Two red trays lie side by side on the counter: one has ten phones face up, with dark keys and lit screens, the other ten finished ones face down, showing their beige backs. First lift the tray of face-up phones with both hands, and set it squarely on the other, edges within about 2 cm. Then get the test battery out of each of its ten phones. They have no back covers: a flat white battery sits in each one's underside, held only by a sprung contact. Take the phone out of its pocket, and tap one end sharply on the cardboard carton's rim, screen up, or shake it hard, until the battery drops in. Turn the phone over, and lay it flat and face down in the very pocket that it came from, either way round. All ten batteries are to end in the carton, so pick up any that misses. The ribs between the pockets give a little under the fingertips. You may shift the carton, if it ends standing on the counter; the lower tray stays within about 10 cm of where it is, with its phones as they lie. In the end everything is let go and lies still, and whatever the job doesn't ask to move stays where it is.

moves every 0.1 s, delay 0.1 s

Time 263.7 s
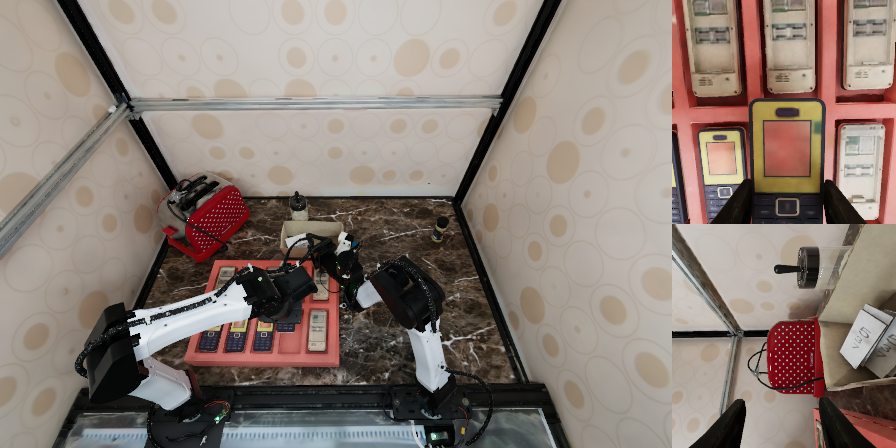C550 R484690388438497578501600504055 L467689335502594533600499496048

L499486539501526500490
L503487542502526500490
L505491542502527500490
L505492543502527500490
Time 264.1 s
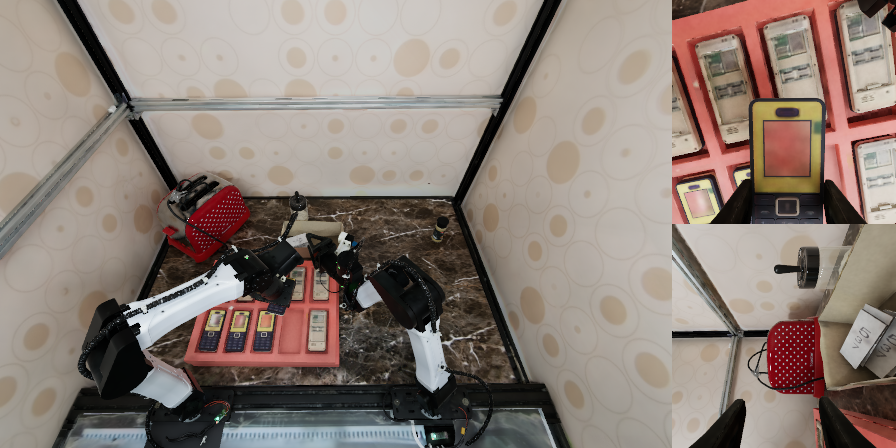C550 R484690388438497578501600504055 L463686347507595531597500476048

L505492543502527499490
L505490545502527499490
L505490544502527498490
L504491543501527499490
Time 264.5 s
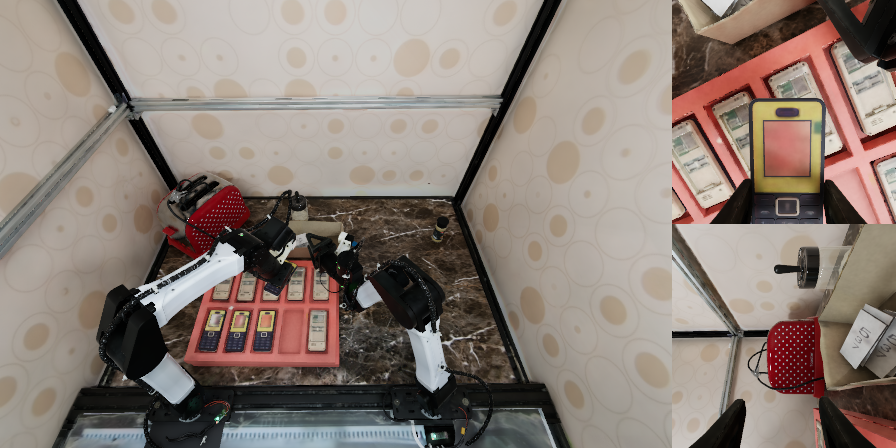C550 R484690388438497578501600504055 L462684361514595530590501456048

L502492540500526499490
L502494538500525500490
L503497525499520500490
R492500493500498500500 L505499511499514500490
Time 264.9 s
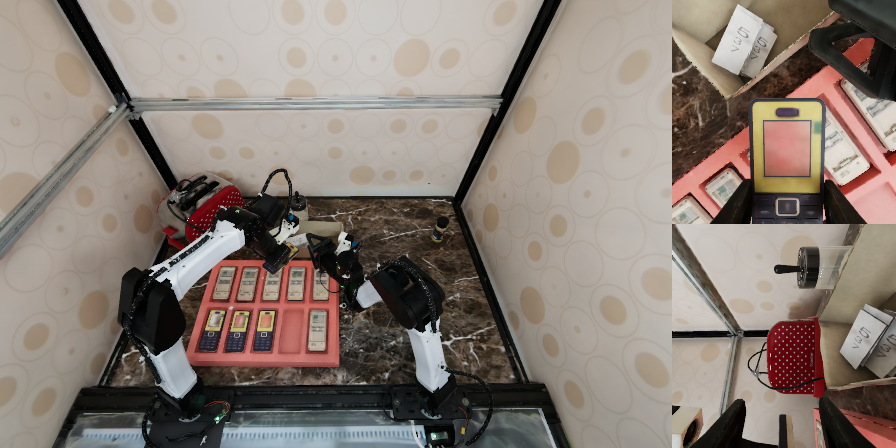C550 R484690388438497578501600504055 L460682375520594528579502438048

R486500488500496500500 L507500500498509499490
R483500486500495500500 L508499499499505498490
R485500488500496500500 L507499501499503498490
R487500489500496500500 L507499502
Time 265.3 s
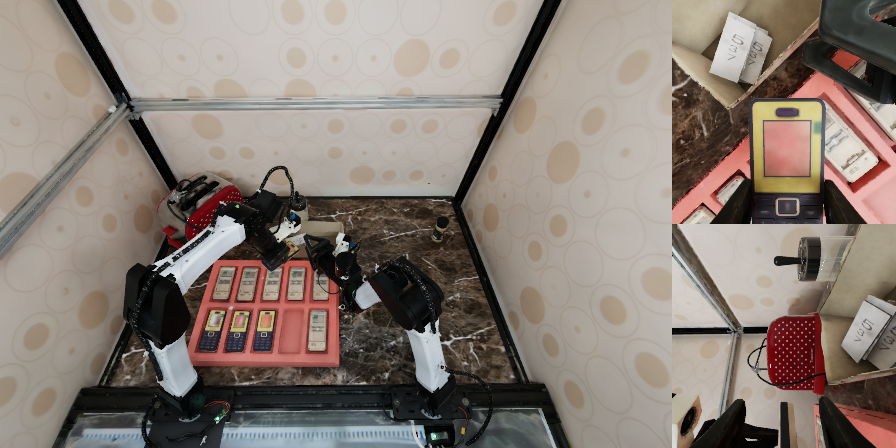C550 R482690386436497577501600504055 L460682376521595525573501432048

R489500490500497500500 L506499503
R489500490500497500500 L505501502
R488500489500496500500 L503501501
R489500490500497500500
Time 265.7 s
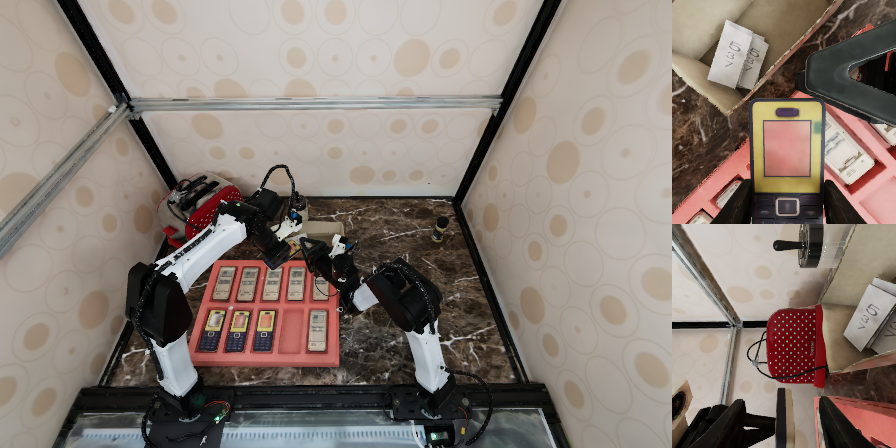C550 R479690384434497575501600504055 L462682377523594524572500431048

R489500490500497500500
R489500490500497500500
R491500492
R494500495
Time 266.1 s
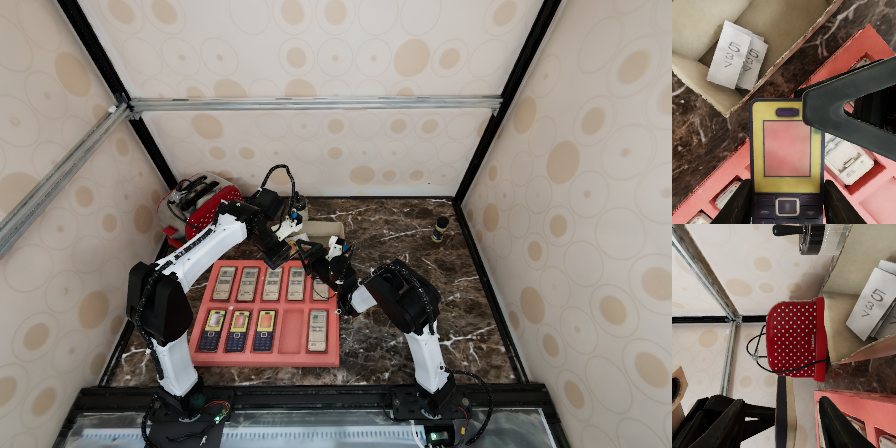C550 R476690382432497574501600505055 L462682377523594524572500431048

R496500496
R497500497
R497500497
R497500497
R497500497
R498500498
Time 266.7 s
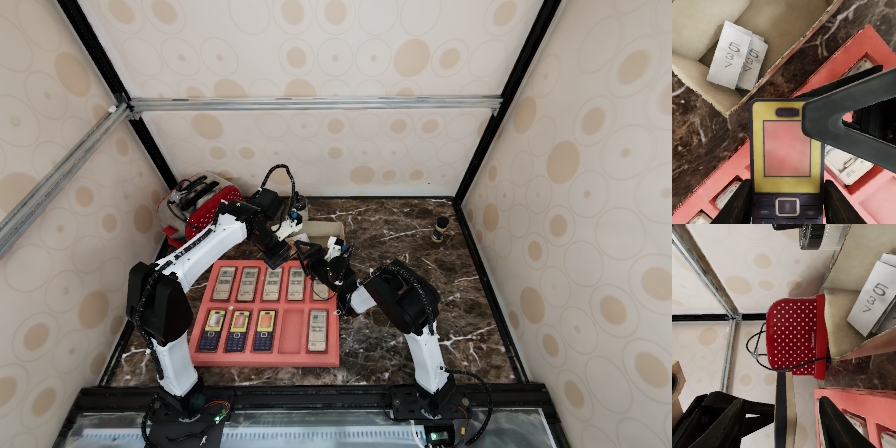C550 R476690381432497573501600505055 L462682377523594524572500431048

hold
hold
hold
R501501502499499502488
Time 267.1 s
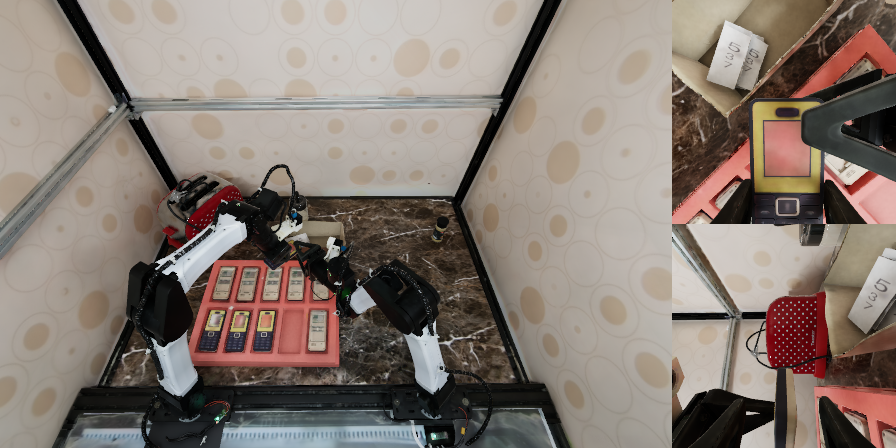C550 R475690381431497573501600505055 L462682377523594524572500431048

R501502504497499504488
R501502504497499504478
R500504503497499503484
R500505503498499501492
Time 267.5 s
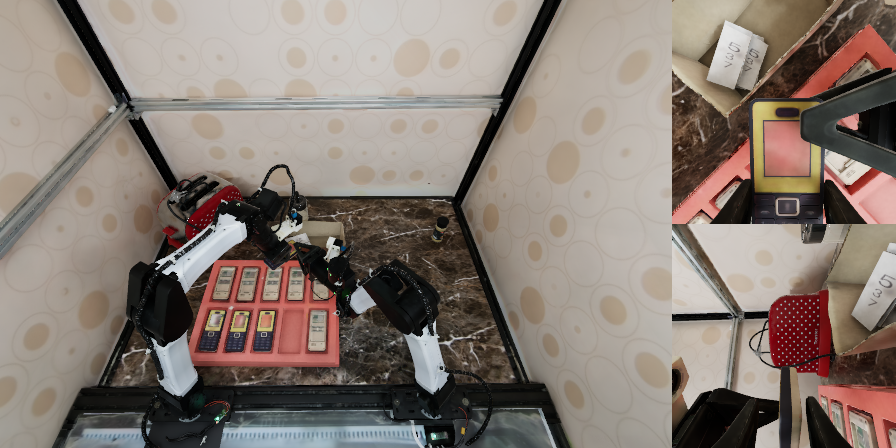C550 R475689381431496572498600504032 L462682377523594524572500431048

R500505503
R500506504
R500506504
R501506503
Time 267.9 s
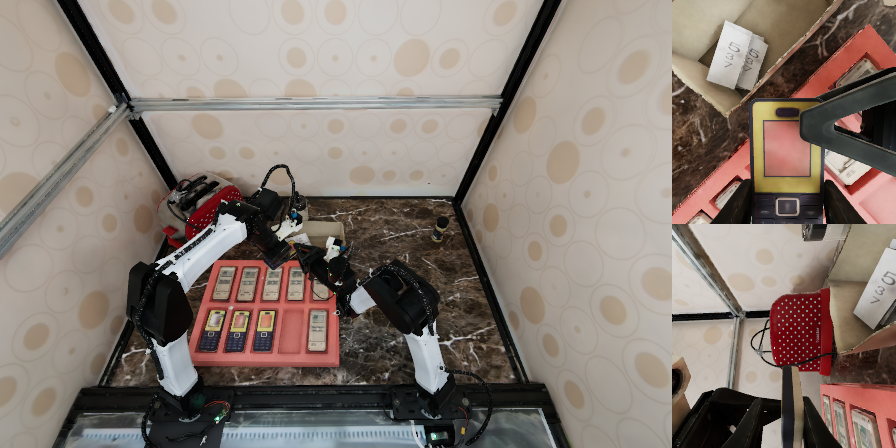C550 R475689381431495572497600503028 L462682377523594524572500431048

R501506502
R500505501499500500471
R500503500500500500471
R500499500500500500487
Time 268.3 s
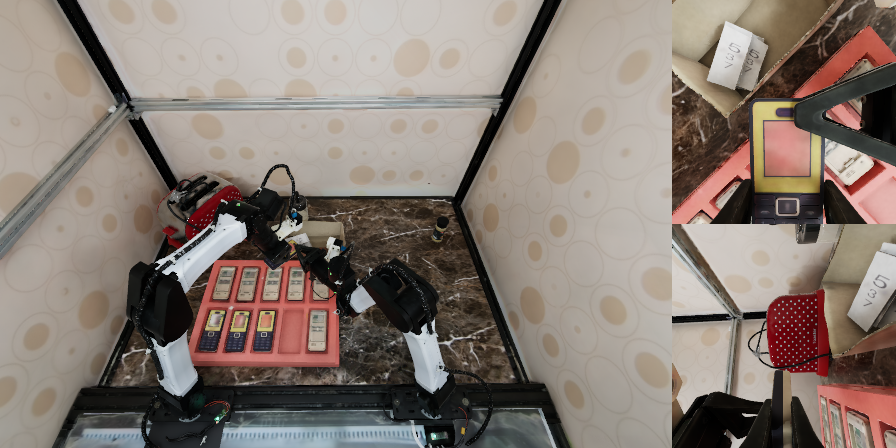C550 R475691381431497572497600502014 L462682377523594524572500431048

R500499500500500500487
R500499500500500500487
L499500499500500500517
L500500499500500500517
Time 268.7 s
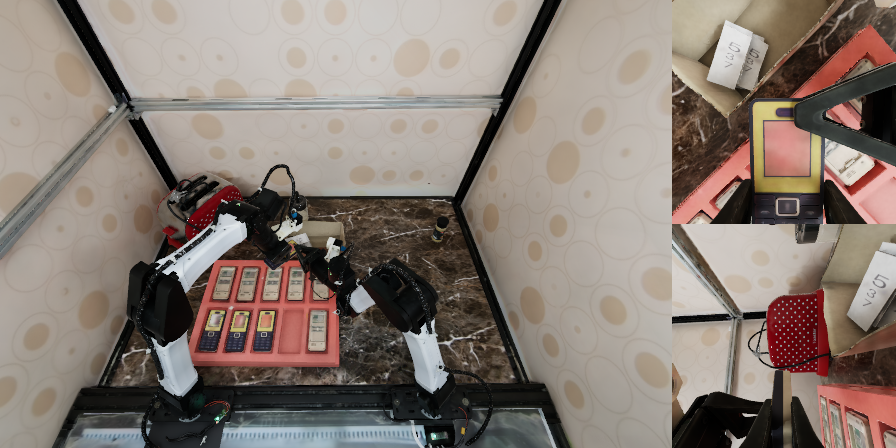C550 R475691381431497572497600502014 L462682377523594524572500431050

L500500499500500500512
hold
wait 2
L499485500
L499470499
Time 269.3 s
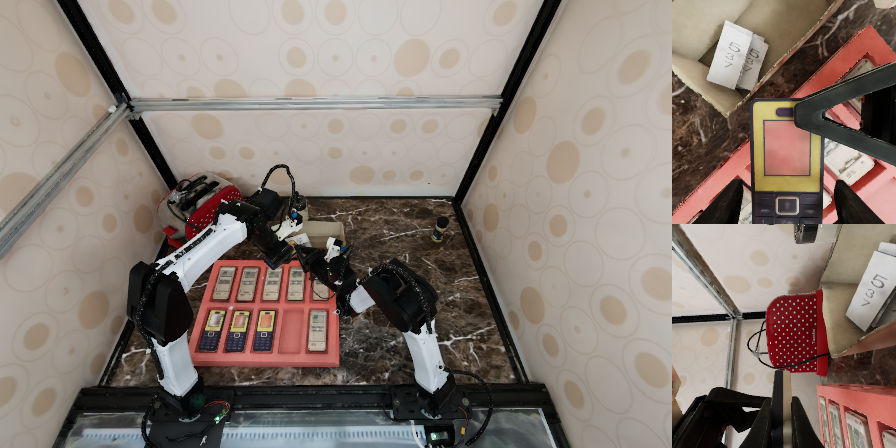C550 R475691381431497572497600502014 L462681377523594524572500431063

L500462500
L489465499502499498500
L477475496501497498500
L476485494499497498500
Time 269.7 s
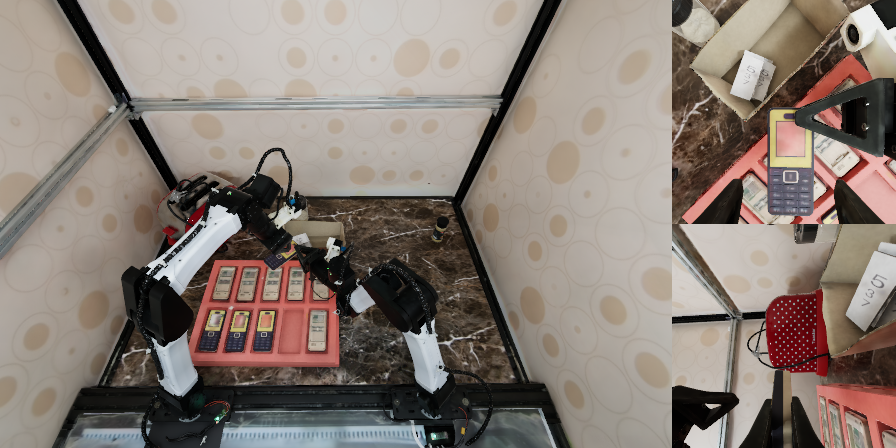C550 R475691381431497572497600501014 L462669379525592529573502432063

R502498511498504500490 L472474496503497496500
R503499522495507499490 L473466496506498494500
R504498524495508499490 L478469497506499494500
R506501528493510499490 L477467498507499494500
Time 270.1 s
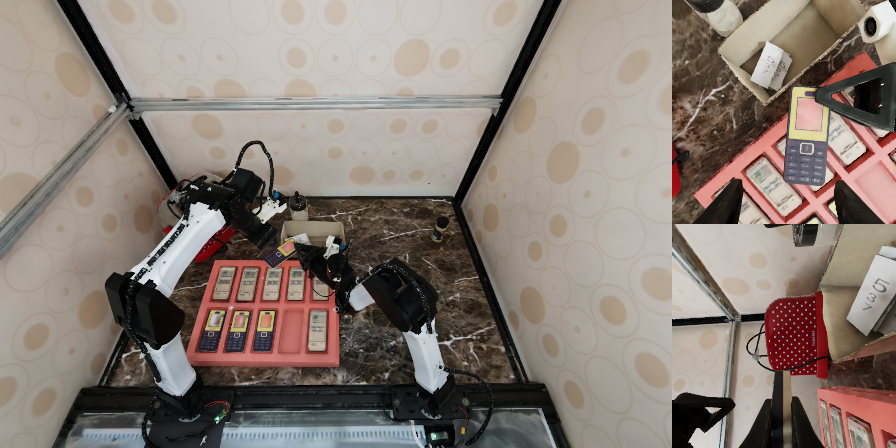C550 R474690384432498573498600500014 L452663379526591533578500437063

R508506530491512498490 L477466499508500494500
R507507526491511498490 L481470499507500494500
R508510530490512497490 L489476498506502496500
R510515534488514497490 L498483497504503497500
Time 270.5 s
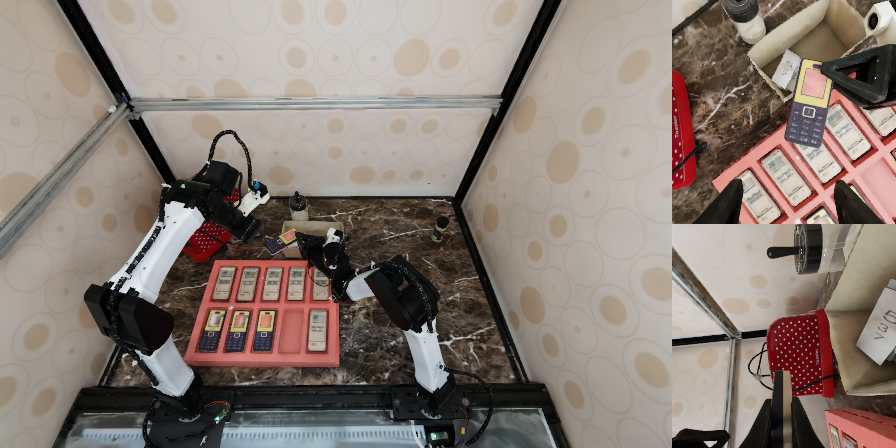C550 R475688392438502578498600495014 L444656380529588539581500441063

R508516527490511497490 L502489497503504498500
R509519526490511497490 L502492497502503499500
R509523523490511496490 L502492497502503499500
R507521524490511496490 L501492497502503499500
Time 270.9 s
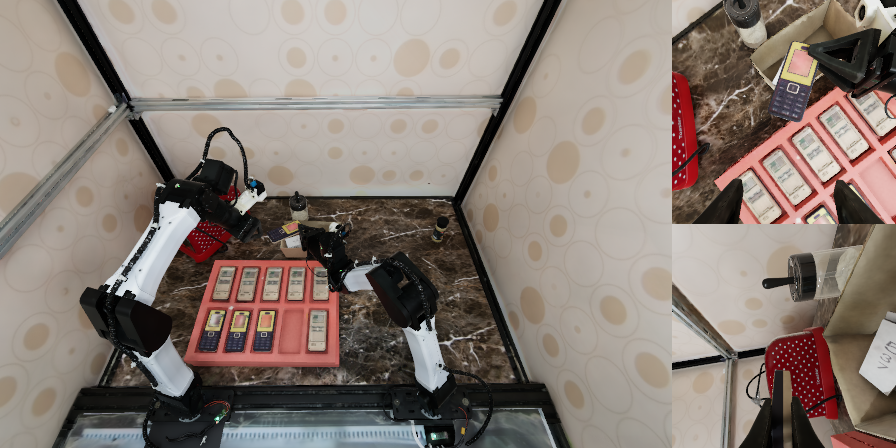C550 R476689400446509583498599488014 L444654380530587539580499440063

R507517518493509497490 L501492498502503499500
R507515516493508498490 L500494498
R507515514494507498490 L500495499
R506514515494507498490 L499497499
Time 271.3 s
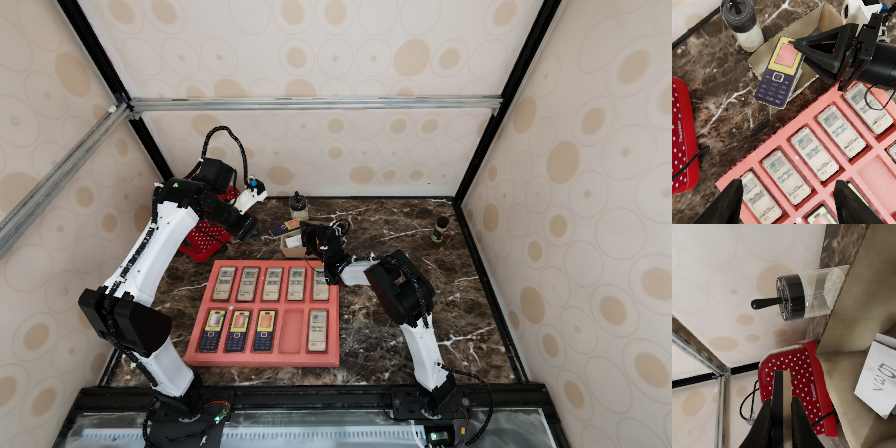C550 R477691404451515586500598483014 L445653379532586540578499438063

R506513513495507498490
R505512512495506499490
R505512512496506499490
R505512512496506499490
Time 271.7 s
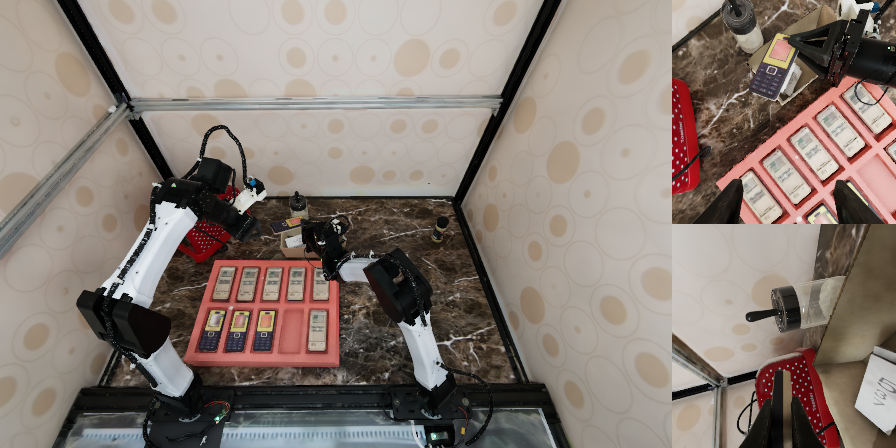C550 R477692407455518587500598479014 L445652379532586540578499438063

R506511510496506498490
R505510507497505498490
R504509505498504499490
R504508504499503499490
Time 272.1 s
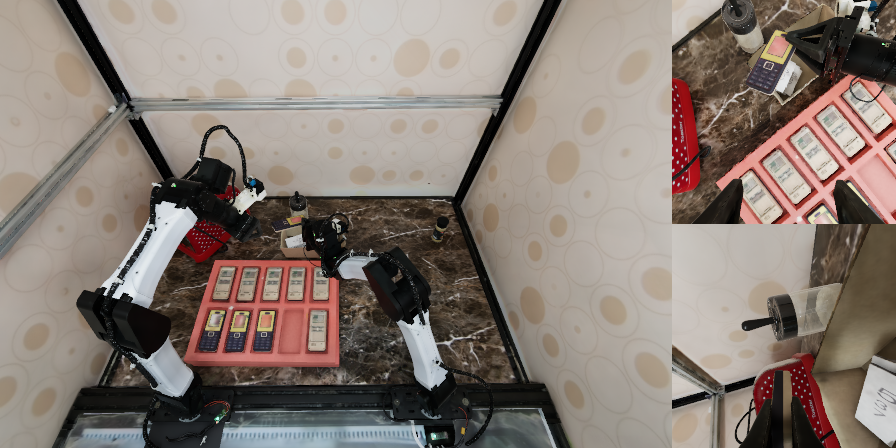C550 R478693409457521588500597477014 L444652379532586540578499438063

R503508504499503499490
R503507504509498479490
R503506503520492458490
R502503502529486441490
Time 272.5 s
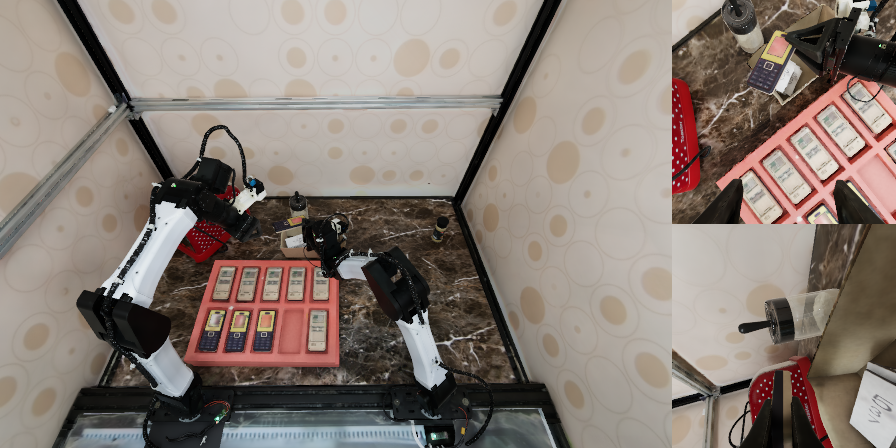C550 R479694410458521588508598480014 L444652379532586540578499438064

R502501502533483432490
R501500501515493469490
R501501501496503508490
R505509500478512537490
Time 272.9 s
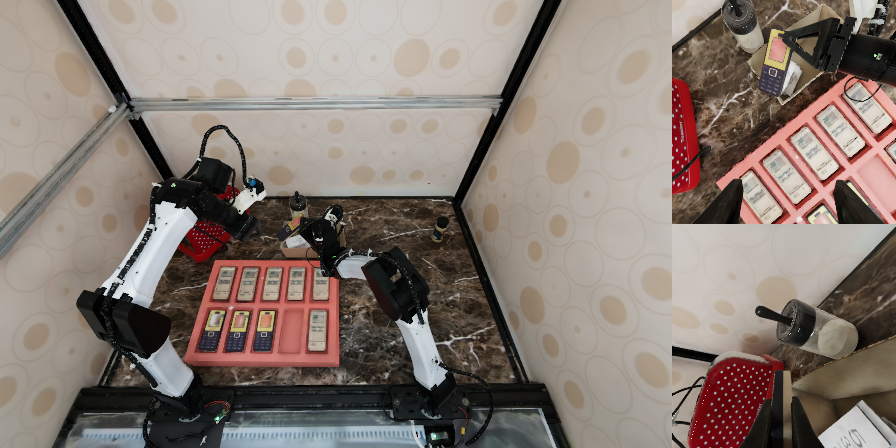C550 R479691411456518588548588506014 L444652379532586540578499438064

R504509500470516555490
R503507500487507524490
R503506499505498487490
R502505499520490456490
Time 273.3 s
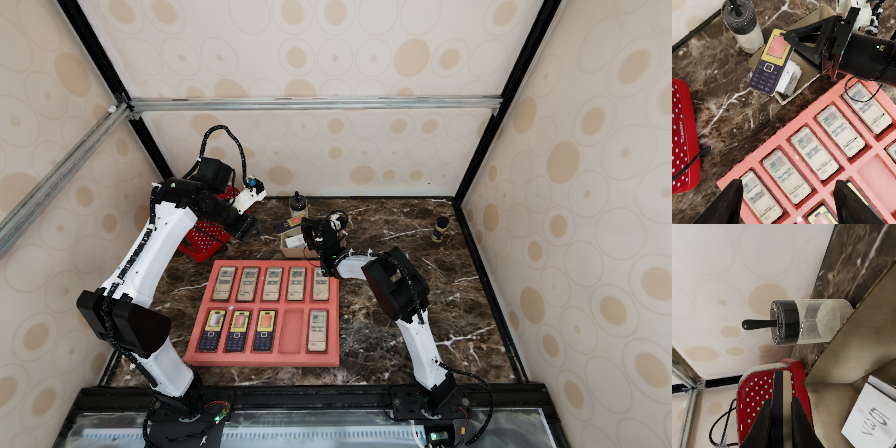C550 R479693411458520589518597486014 L444652379532586540578499438064

R502505499529485439490
R502505499513493472490
R502505499494503509490
R505511499477511539490
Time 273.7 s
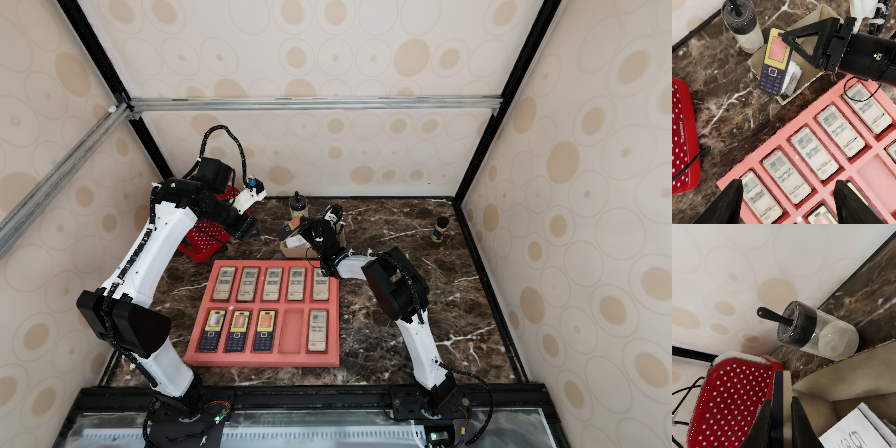C550 R479691412456518588548587507014 L444652379532586540578499438064

R504509499469516556490
R503507499486507524490
R502507499505498487490
R502506499520490456490
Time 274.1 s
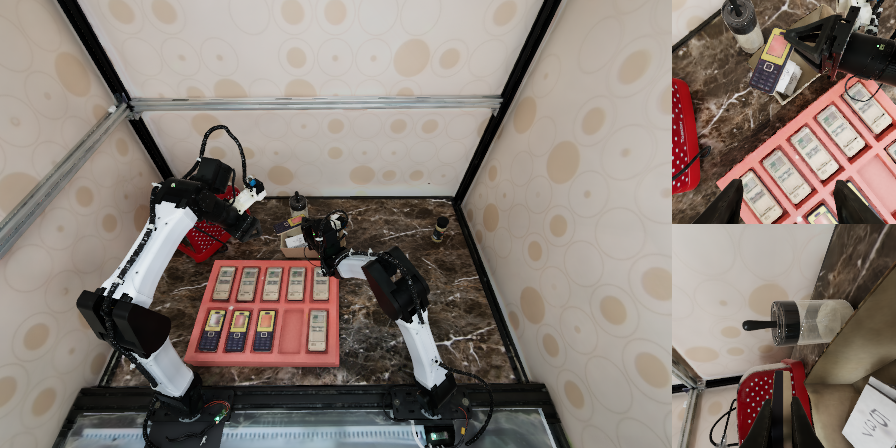C550 R479693411458520589518597486014 L444652379532586540578499438064

R502506499529485439490
R502506498512494472490
R501506498494503509490
R504511499477511539490
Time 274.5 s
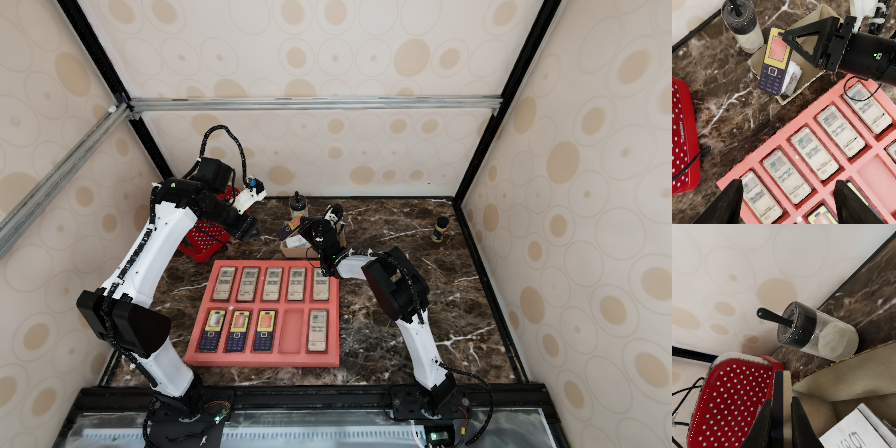C550 R479691412456518588548587506014 L444652379532586540578499438064

R504509499469515556490
R503508499486507524490
R503507499505498487490
R502506498520490456490
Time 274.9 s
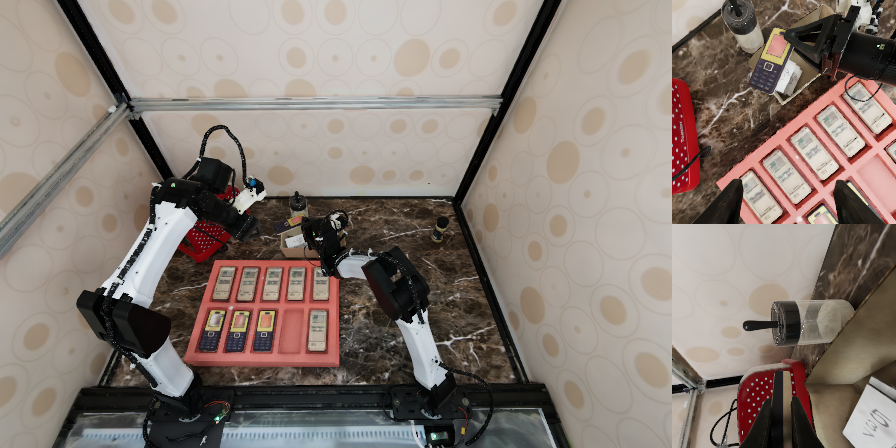C550 R479693411458520589518597486014 L444652379532586540578499438064

R502506498529485439490
R502506498512494472490
R501506498494503509490
R504511498477511538490
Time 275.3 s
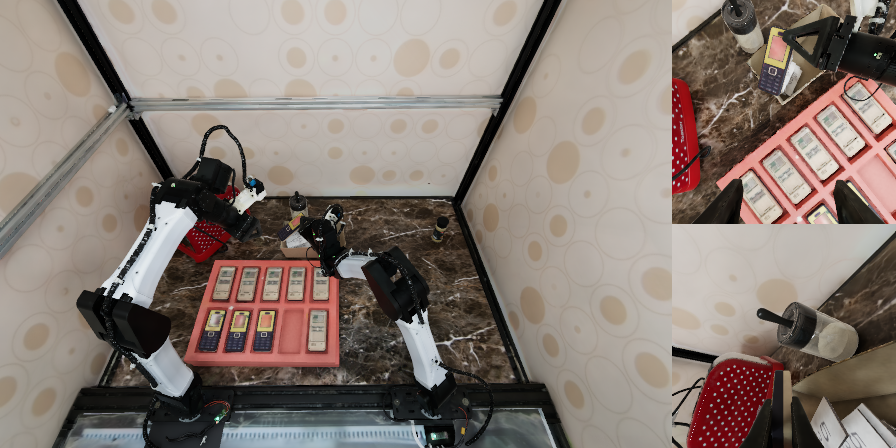C550 R479691412456517588548587506014 L444652379532586540578499438064

R503510498469515556490
R503508499486507524490
R503508499504498487490
R503508499520490455490
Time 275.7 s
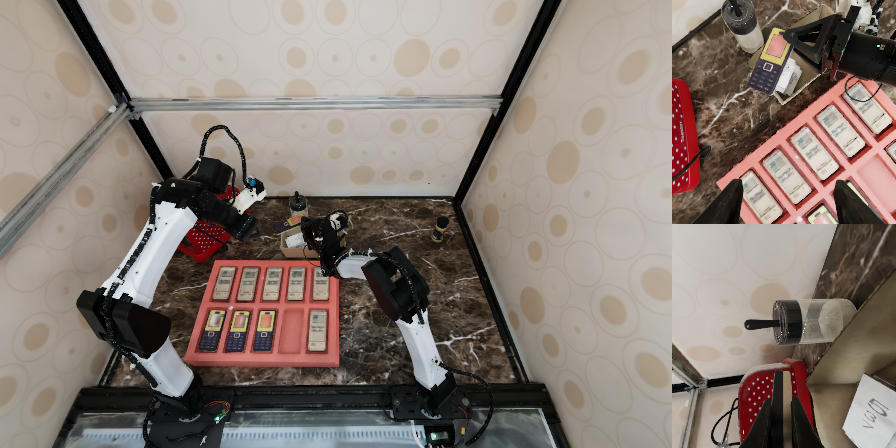C550 R479693411458520589517598487014 L444652379532586540578499438064

R503507499528486439490
R503508498512494472490
R503508498494503509490
R504511498477511538490
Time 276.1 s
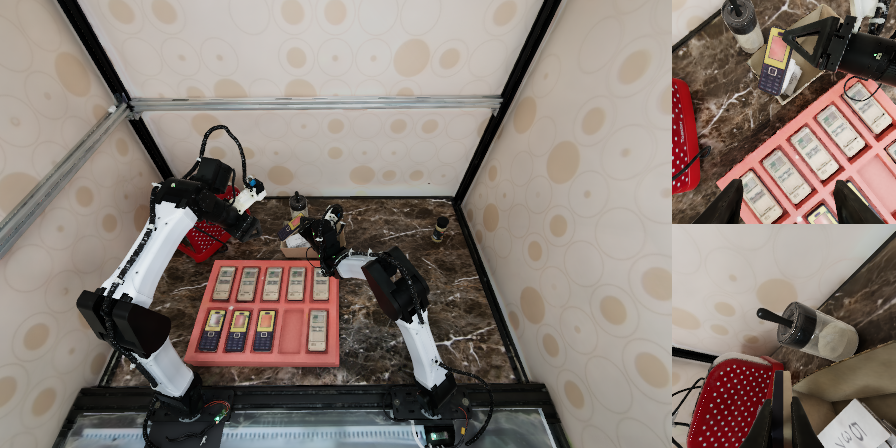C550 R479691412456517588548587507014 L444652379532586540578499438064

R504511498469515556490
R503510498475512544490
R503509498483508528490
R503509498491504513490
